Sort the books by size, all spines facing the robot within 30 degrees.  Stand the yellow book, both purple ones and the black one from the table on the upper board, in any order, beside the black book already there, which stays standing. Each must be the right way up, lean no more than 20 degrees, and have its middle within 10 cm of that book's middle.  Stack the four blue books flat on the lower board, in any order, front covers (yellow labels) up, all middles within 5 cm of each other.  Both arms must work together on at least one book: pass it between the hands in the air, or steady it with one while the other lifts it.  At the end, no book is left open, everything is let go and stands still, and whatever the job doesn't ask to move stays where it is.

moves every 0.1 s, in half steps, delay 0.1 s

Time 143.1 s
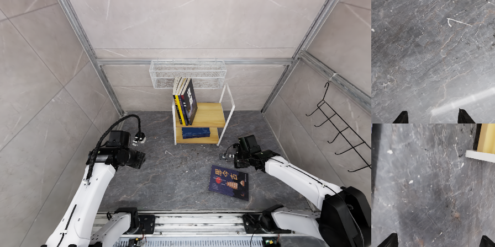C550 R573680342493586551498449586075 L446657325513591540595501468049

R557546399457502493500
R570550389452506494500
R556544400459504497500
R547544394458504498505
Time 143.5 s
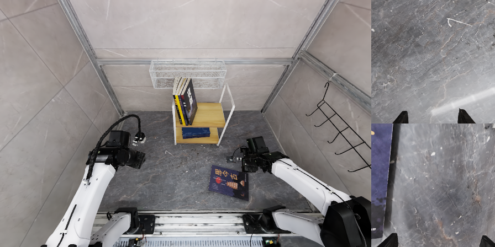C550 R582682335498591542502458591075 L446657325513591540595501468049

R547546389453508499505
R548546386452510500500
R542548382450514501500
R528546384451512503500
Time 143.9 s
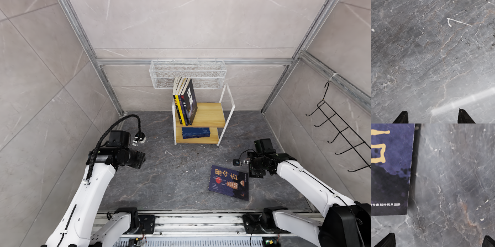C550 R591685328501595532508468594079 L446657325513591540595501468049

R517542390455512505500
R512536399460510504500
R505534407461512505500
R499530412464512506500
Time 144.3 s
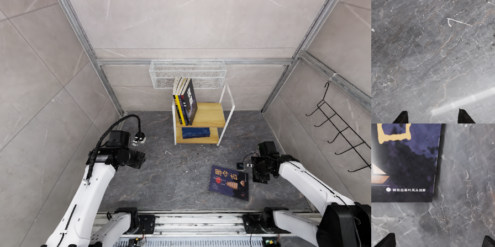C550 R595688321503598521515478597079 L446657325513591540595501468049

R499530414465512507500
R496532414465512507500
R496532414464514506500
R494530415462514507500
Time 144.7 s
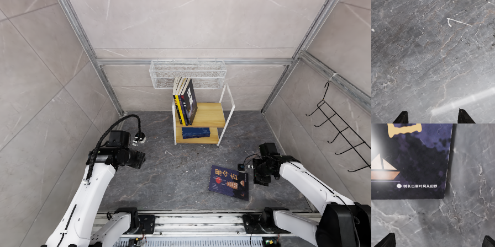C550 R596689318503598517520483597079 L446657325513591540595501468049

R494530415462512507500
R494526421467510506500
R492522425469506506500
R491520431472504507500
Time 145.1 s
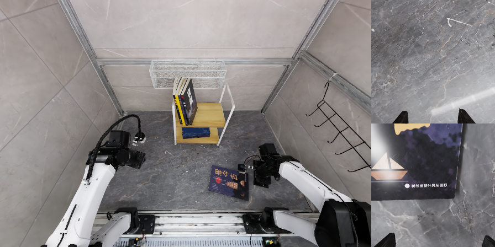C550 R596691316503599513524487596079 L446657325513591540595501468049

R491520431472504507500
R491520431474504505500
R491520431474502505500
R493514439475502504500
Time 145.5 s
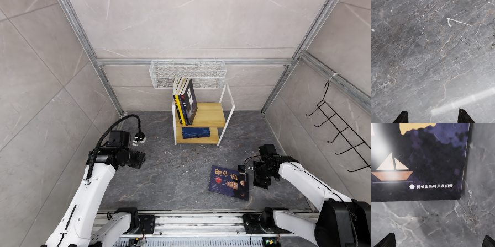C550 R596692314502599510525490596079 L446657325513591540595501468049

R494504457482500504500
R498500471488500501500
R498500481493500501500
R500500487
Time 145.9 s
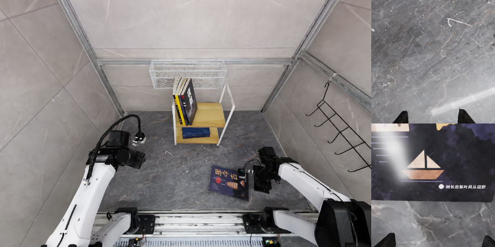C550 R595693308501600502526498597079 L446657325513591540595501468049

R501500494
hold
hold
hold
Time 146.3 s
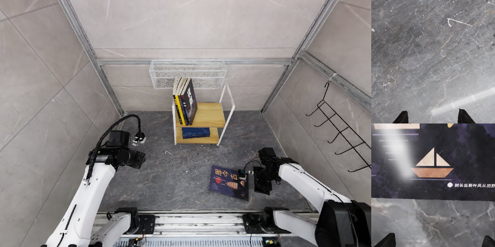C550 R595693307500600500526500597079 L446657325513591540595501468049

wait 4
R497520502
R491538502500500500500
R492542503
R493536508
R495518517
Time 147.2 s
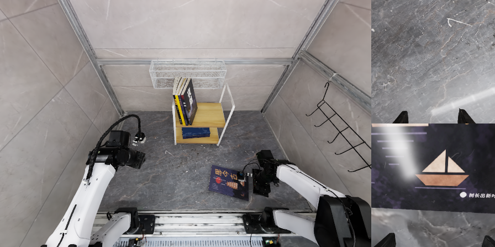C550 R595698305500600498527502596079 L446657325513591540595501468049

R497510515
R484506515
R470506514
R463508514 L527512505496498501504
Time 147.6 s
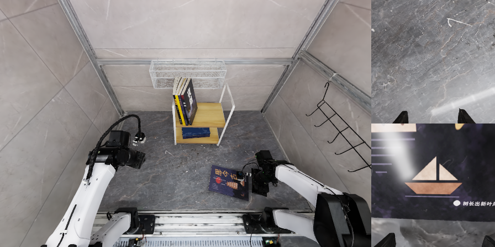C550 R594699306501600500526500597079 L446657325513591540595501468049

R465506517500500500500 L555524508491496502500
R469502522 L576536512488494501500
R464498529504498502500 L576544516485488504508
R459496535507496502500 L570544518485482504508
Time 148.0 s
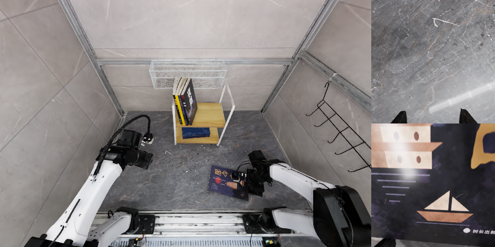C550 R589701306501600497524502597079 L455660325514593535594499465054

R453496537507494502500 L570542518487480506500
R447496539505492503500 L573536521488480504507
R441496542505490503500 L575530525491480505507
R439496543505490503500 L575532525491482505500
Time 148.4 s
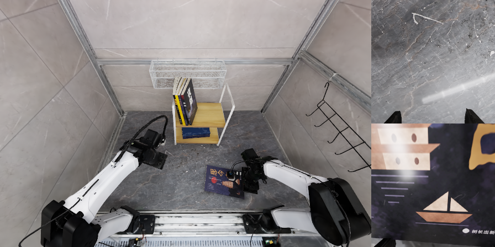C550 R583701309502600497520502598079 L468667326510596526595499469064

R437496540507490505500 L576534522491482505508
R437496537507492505500 L576534519488484504507
R436496535507492505500 L579534519488484504500
R452498530505496503500 L551524513491486505500
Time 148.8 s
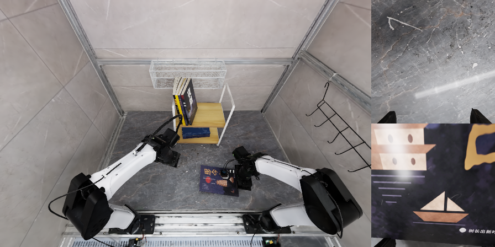C550 R575701313502600498513502599079 L482671329507598520597498474072

R458498528504496505500 L550528509492488506507
R460498527504496505500 L555530508491488507507
R453498527504494505500 L571538510486490508505
R459498522504494505500 L576544509485490510506
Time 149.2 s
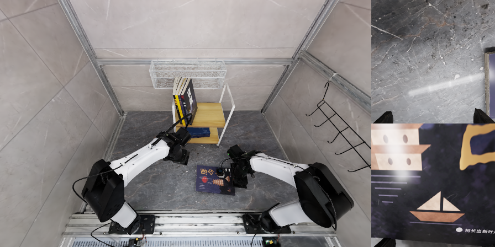C550 R570700315502600498510502599079 L493674332506598517598497478079

R469498519504496505500 L572546507482488509506
R477498516504498505500 L572544504482488509500
R491474512504500505500 L572544504483488508500
R503448510507500505500 L571546500482490509500
